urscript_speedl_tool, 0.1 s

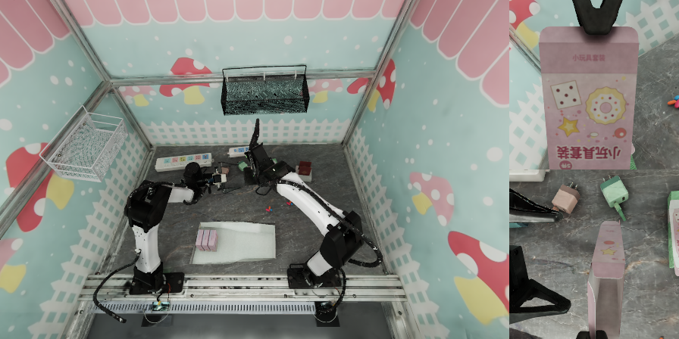R -27 691 491, -31 77 55, 95 19 25, 3. L -97 758 533, 99 -2 12, 10 60 -80, 91. Camera 922, -2 80 60, 100 2 0

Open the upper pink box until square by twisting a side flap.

speedl(in_tool([0.000, 0.000, 0.000, 0.00, 0.00, 0.00]), a=5) # right
rq_move(252) # right
speedl(in_tool([0.011, 0.001, 0.054, 0.00, 0.00, 0.00]), a=5) # left
rq_move(0) # left
